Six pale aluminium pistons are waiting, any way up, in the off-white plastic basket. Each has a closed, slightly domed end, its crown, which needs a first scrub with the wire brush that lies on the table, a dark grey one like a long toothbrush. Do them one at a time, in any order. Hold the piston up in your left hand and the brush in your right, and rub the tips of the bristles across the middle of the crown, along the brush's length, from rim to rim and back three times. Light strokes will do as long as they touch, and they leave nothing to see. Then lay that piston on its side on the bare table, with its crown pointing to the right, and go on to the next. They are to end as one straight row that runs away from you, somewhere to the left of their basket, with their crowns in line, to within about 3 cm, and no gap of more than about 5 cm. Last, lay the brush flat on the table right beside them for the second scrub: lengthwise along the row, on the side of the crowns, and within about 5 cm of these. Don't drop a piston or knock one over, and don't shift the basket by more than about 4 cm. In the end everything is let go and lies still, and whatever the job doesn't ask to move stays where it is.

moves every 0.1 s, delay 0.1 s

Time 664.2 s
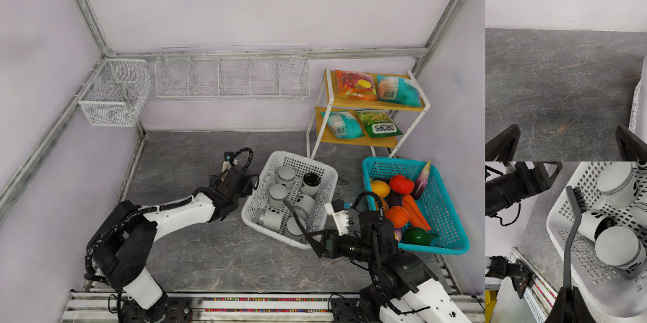C551 R543674323424549543564569534008 L487680380502556583600497499093

R504434514517500521493 L525498497495498503495
R511432519517503522493 L535498498494500503500
R506435515519501518493 L526499497495500503500
R505434513519499516493 L524500496495499504500
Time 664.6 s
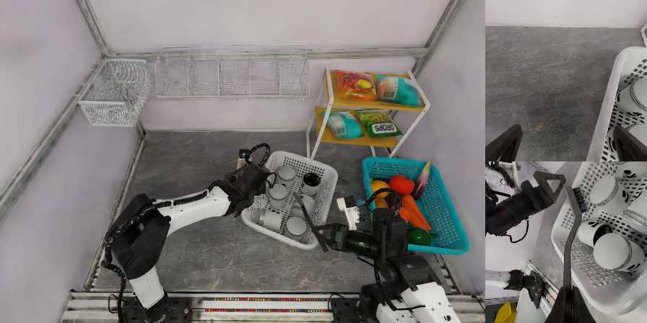C551 R548671326422542547557578525008 L497679380504559581600497497089

R507433514520500516493 L525500496494500504500
R514431518519503516493 L536498497494501504500
R510433515522501512493 L526499496495501504500
R507434512522499510493 L521501495494500504500
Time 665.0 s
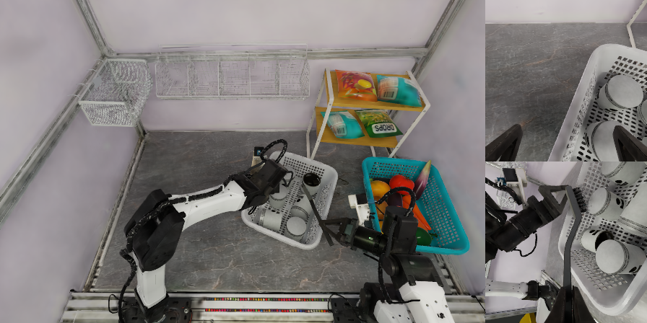C551 R553667329422534553547588513008 L510678380507562578600496494089

R506436511523498508493 L516502495494500504500
R508438511523499507493 L519501496494501504500
R508440511523500505493 L519502494495501503500
R505442509524499503493 L515503493495501503500
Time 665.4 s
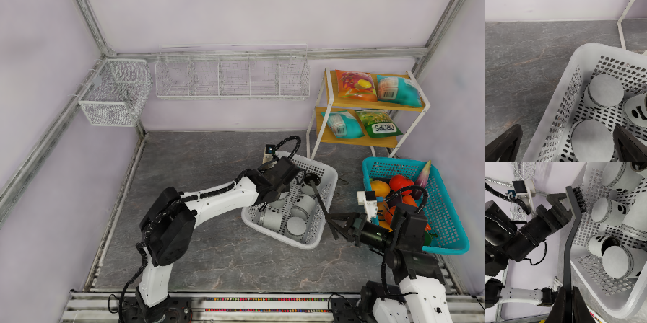C551 R557663332422527556538592507008 L518677380508565576600497492089

R503444507524498501493 L511504494495501503500
R503446507524498500493 L508504495495501503500
R503447507524498499493 L507503496496501503500
R503448507525498499493 L507503496496501503500
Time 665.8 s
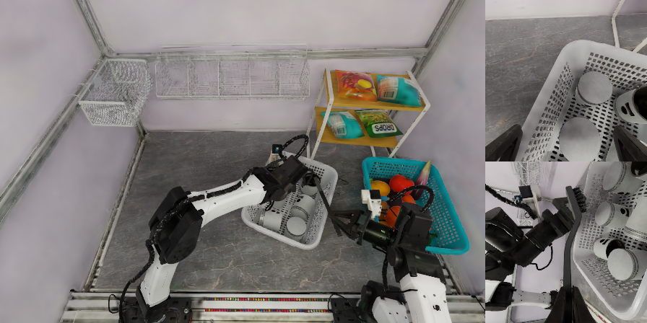C551 R558661333422524558532594505008 L522677380509567574600497491089

R503449506525498498493 L508503495497501503500
R504449506525499498493 L508503495497501503500
R503451505525498497493 L506502495497500503500
R501452504525498496493 L503502496497500502500
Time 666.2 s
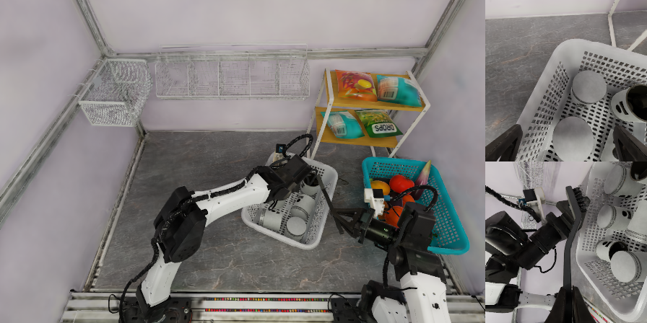C551 R560659334422522559529596503008 L525677379509568573599498489089

R500454503525497495493 L500502496498500502500
R499454503525497495493 L499503496498500502500
R499454503525497494493 L498503496498499503500
R499455503525497494493 L498503496498499503500
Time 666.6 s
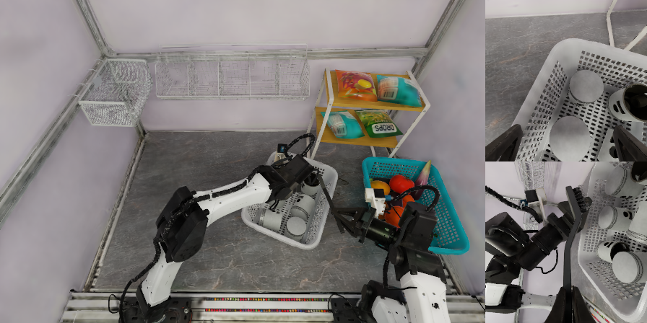C551 R560659334422520559528596504008 L526677379510568573599497489089

R500459503524497494493 L499502497
R500468503520498495493 L499501498
R501480503515499496493
R501487504511500496493
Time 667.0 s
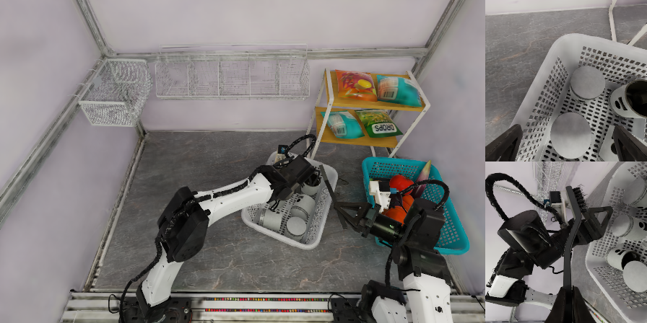C551 R560650334421515559530594517008 L526678378508570571599499490089

R501491504508501497493
R502494503506501498493
R501497502504501498493
R501499502
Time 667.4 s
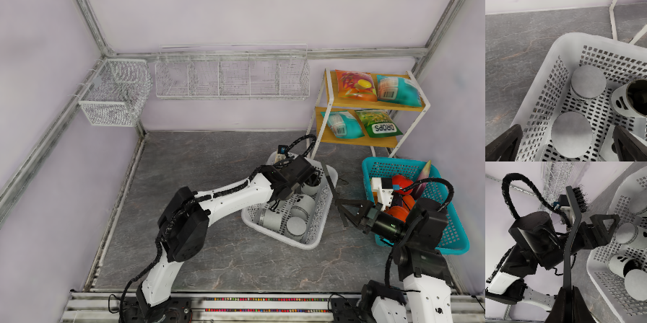C551 R560648335421512560532592523008 L525678378508570571599499490089

hold
R501502501
R501502501
R501502501
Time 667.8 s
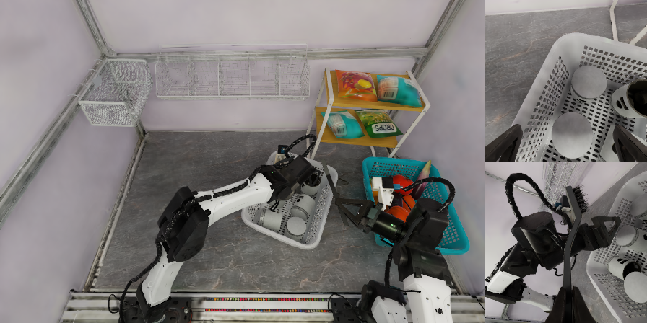C551 R560647335421511560533591526008 L525678378507570571599500490089

R501502501
hold
hold
hold
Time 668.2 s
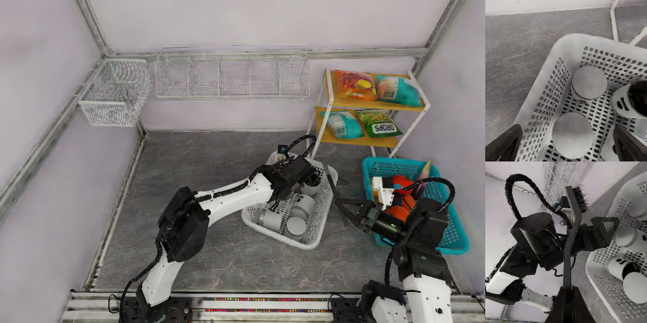C551 R560647335421512561533591526008 L525678378507570571600500490089

hold
L502504499499500499500
L503508498
L504518496496501499500
L506526494494501500500
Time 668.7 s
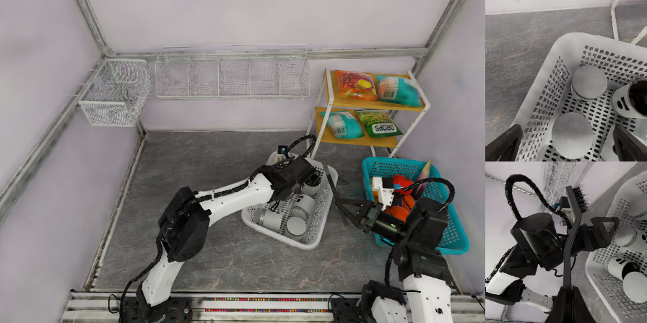C551 R560648335422512561533591525008 L525678378507570571600500490089

L506528493494501500500
L506527492493501499500
L505521493495501498500
L503517494496501498500
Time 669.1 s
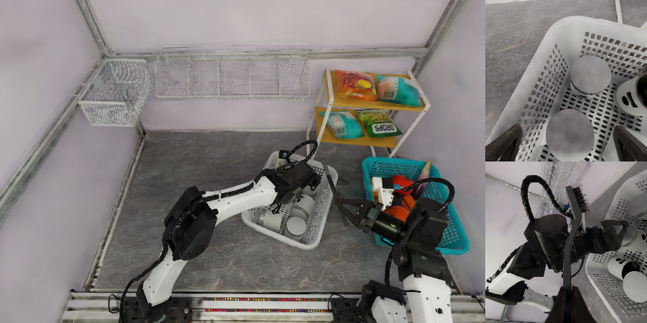C551 R560648335422512561533591525008 L527685377506572569600501491089

L502522495497501498500
L501529495496501499500
L501527494496502499500
L501526495497502499500
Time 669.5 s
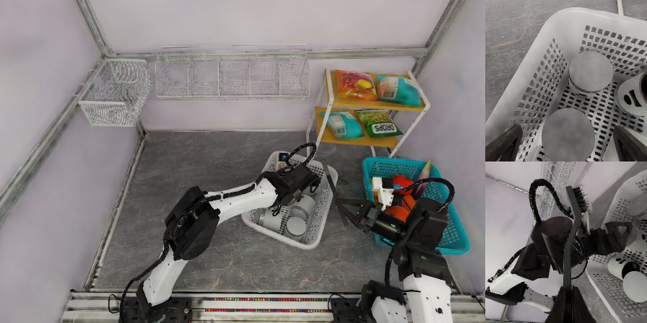C551 R560648335422512561533591525008 L527688377506572569600500491089

L501523496497502498500
L501521496497501498500
L502520497497501499500
L501521496497501499500
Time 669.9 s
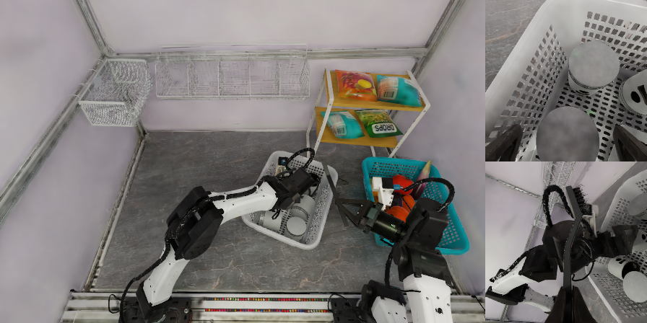C551 R560648335422512561533591525008 L527692377506572569600500491089

L500521496497502499500
L499520495497502499500
L499518496497502499500
L500517496497501499500
